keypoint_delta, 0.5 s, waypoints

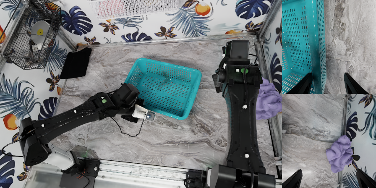R 213 617 323, 34 85 40, 93 -36 -3, 93. L -179 736 282, 31 92 23, -39 35 -85, 54. Camera 843, -21 88 43, 97 24 0

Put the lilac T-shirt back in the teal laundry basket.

R487511485520502499521485484 L430449509513499518488487531
